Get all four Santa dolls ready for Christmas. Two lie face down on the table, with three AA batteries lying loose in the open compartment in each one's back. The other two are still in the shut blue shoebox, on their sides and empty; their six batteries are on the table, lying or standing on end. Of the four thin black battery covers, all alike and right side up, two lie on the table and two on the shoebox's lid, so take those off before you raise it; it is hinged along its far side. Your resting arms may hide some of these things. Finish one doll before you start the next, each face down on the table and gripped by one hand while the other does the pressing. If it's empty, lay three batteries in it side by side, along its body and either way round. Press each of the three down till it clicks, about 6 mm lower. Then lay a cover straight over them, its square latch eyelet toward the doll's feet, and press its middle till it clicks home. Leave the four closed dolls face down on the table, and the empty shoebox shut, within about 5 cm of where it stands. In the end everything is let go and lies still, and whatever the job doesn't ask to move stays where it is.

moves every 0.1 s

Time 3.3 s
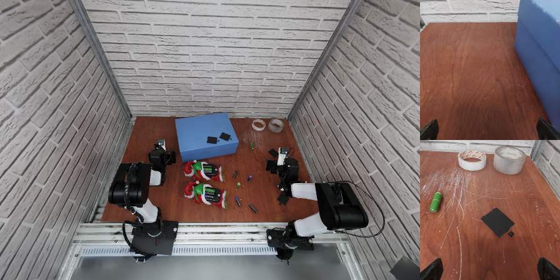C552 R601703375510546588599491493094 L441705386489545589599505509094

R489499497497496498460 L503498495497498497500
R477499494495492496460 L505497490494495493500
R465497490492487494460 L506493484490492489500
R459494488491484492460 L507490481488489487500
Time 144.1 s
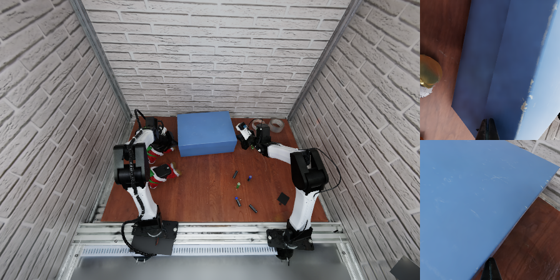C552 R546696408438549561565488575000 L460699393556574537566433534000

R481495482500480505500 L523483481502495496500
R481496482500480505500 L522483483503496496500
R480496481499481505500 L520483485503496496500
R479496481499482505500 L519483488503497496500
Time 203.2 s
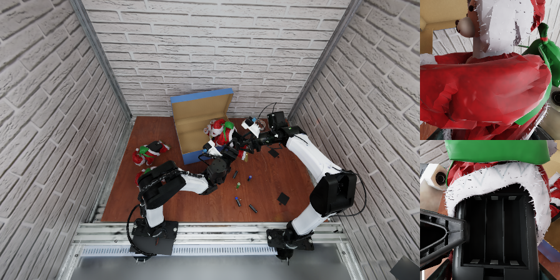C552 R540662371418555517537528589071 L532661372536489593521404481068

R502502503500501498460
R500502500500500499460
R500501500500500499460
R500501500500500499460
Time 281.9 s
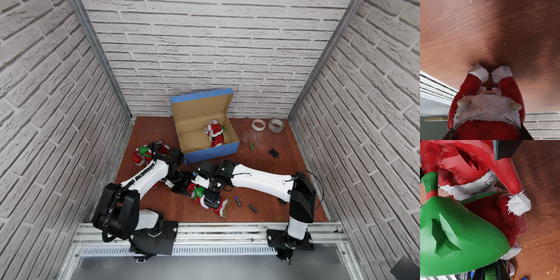C552 R506697321481598503543505590012 L486701325555582483530500595047

R503493499498500497500
R505491498
R508489497
R511485497500500501500
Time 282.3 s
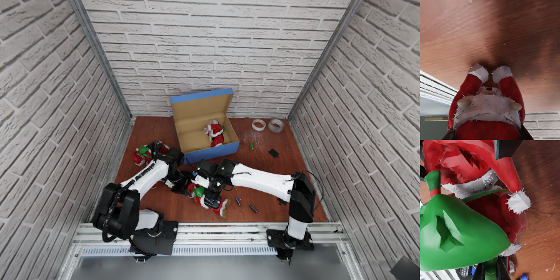C552 R507696321481598503543505590012 L486701325555582483530500595047

R515480497502501504500
R517477496502501505500
R516476496503501506500
R509481499502501505500
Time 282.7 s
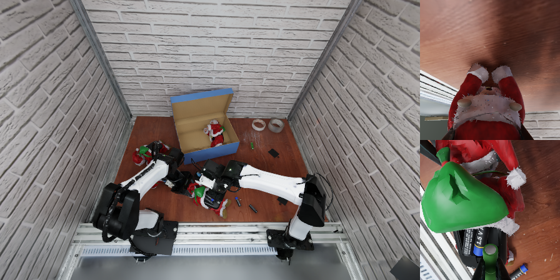C552 R511692319479598504543505590012 L486701325555582483530500595047

R504488501502501504500
R500491504501501503500
R500491504501501503500
R500490504501501503500
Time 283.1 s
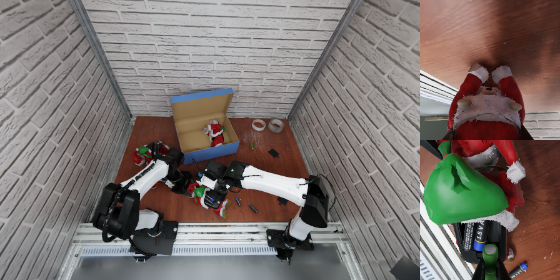C552 R512692319478598504543505590012 L486701325555582483530500595047

R499490504501501503500
R499491503501501503500
R499491503
R499493503
R499496502
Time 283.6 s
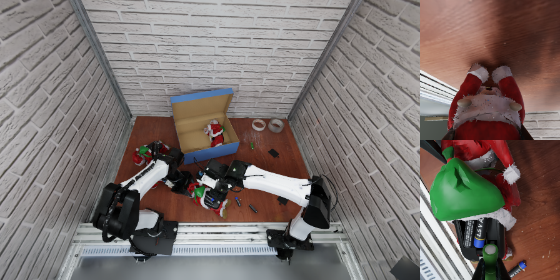C552 R512690319477597505543505590012 L486701325555582483530500595047

R498498501
R498498500
R498498500
R498498500
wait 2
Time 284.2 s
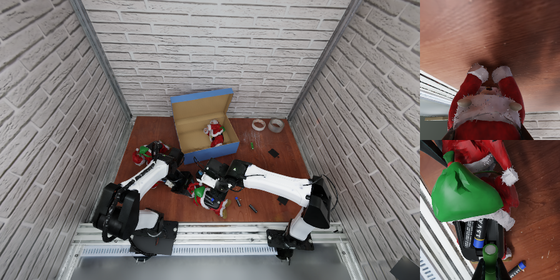C552 R512690319476597506543505590012 L486701325555582483530500595047

hold
hold
R504508510499498495500
R508515521498496491500
R511526530497495485500
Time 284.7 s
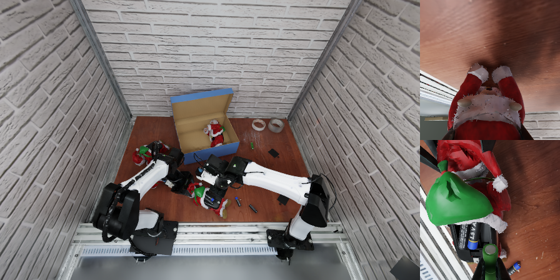C552 R511689324477597506543504590012 L486701325555582483530500595047

R515538532495493481500
R517541525494492479500
R518541523495491479500
R517540523495491480500
